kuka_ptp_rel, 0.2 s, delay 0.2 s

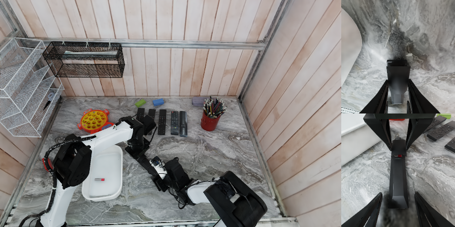R joints 40 92 24 28 -6 -7, 263 -58 23, 51 58 -64, 76 -66 1, 66. L joints -38 129 105 -65 0 -88, 346 34 36, 2 -1 -100, 76 -65 2, 40. Camera -86 -97 879, 64 -1 -77, 2 -100 3

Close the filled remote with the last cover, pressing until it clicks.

R: PTP_REL {A1 -0.17, A2 -0.01, A3 -0.10, A4 0.09, A5 -0.13, A6 -0.12}
R: GRIP(66.3)
L: PTP_REL {A1 0.10, A2 -0.01, A3 0.38, A4 -0.29, A5 -0.10, A6 -0.10}
L: GRIP(33.7)
